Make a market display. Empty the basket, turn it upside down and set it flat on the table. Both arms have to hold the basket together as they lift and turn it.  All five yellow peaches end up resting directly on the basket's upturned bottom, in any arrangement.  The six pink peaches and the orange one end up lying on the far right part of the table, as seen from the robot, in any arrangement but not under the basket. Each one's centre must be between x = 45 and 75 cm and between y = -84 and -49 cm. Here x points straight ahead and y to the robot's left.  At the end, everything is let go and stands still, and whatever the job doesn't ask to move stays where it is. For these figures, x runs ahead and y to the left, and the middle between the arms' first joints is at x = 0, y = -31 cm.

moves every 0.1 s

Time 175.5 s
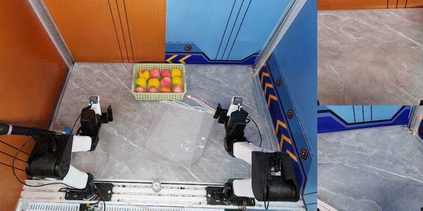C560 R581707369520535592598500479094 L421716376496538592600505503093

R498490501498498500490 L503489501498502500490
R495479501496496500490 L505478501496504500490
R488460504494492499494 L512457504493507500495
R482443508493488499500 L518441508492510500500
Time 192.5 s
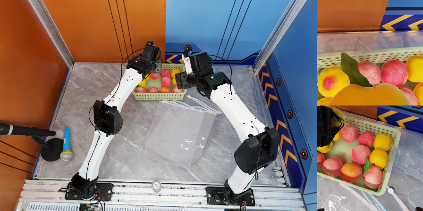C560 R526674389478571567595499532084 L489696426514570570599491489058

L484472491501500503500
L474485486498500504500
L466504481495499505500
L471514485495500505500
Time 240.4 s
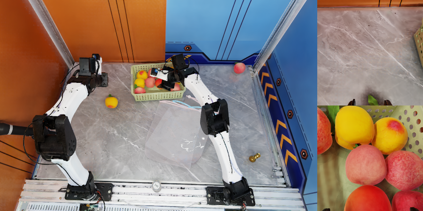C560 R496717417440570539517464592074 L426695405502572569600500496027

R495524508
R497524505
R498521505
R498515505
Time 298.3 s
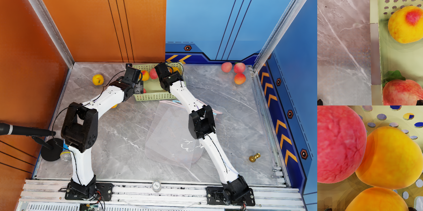C560 R518728426527570566580445525070 L459711404491574567600506507087

L507466511512499495500
L507469510511500496500
L505477509508500497500
L503489506504500498500
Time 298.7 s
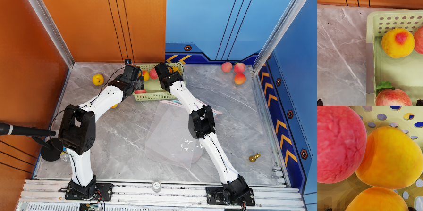C560 R518728426527570566580445525070 L460703406494568573600502507087

L501497504
L501499502
L501500502
hold
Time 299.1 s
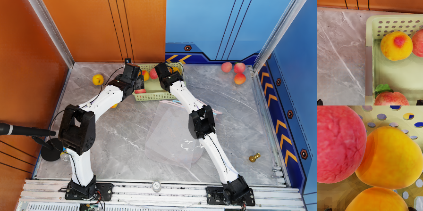C560 R518728426527570566580445525070 L461702407494567574600501507087

L500502501
L500503500
L500504500
L500505500
L500504500
L500504499
L500504499
L500505499
L500505499
L501505499
L501505499
L500505499
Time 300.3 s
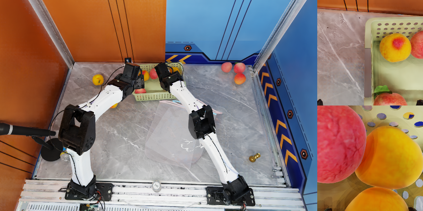C560 R518728426528570566580445525070 L461702407494567574600500507087

L500504499
L499503499
L500502499
L499502499
hold
R500500500500500500495
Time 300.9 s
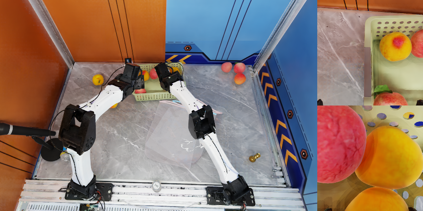C560 R518728426528570566580445525069 L461702407494567574600501507087

R500500500500500500495
R500500500500500500492
R499500500500499500492
R499500500500499500492
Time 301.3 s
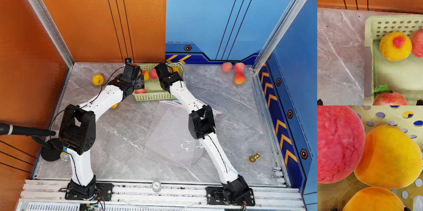C560 R519728427529569566580444524059 L461702407494567574600501507087

R499500500500499500492
R498498499499499501492
R498498498499499501492
R498498498499499501492
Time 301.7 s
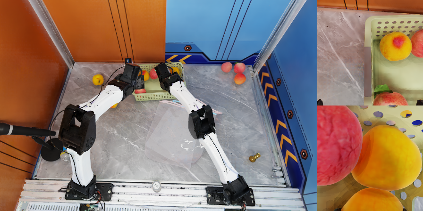C560 R519728427530568566579443523053 L461702407494567574600501507087

R498499498499499501495
R498499498499499501495
R498498498499499501506
R499499498
